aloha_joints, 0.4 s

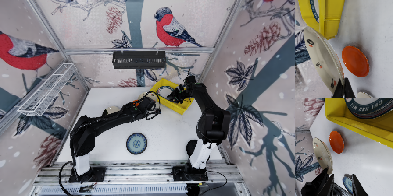R joints -3 111 98 -56 -41 30, 441 -220 197, 31 65 -70, -29 -63 -72, 31. L joints -49 114 91 -26 -29 63, 397 -41 157, 73 -10 -67, -66 16 -74, 4. Camera -52 -56 795, 64 0 -77, -1 -100 -1
[-0.863, 1.996, 1.586, -0.457, -0.503, 1.095, 0.05, -0.058, 1.929, 1.703, -0.973, -0.709, 0.522, 0.33]

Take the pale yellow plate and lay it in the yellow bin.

[-0.887, 2.072, 1.683, -0.485, -0.477, 1.098, 0.00, -0.027, 1.939, 1.709, -0.990, -0.743, 0.481, 0.33]
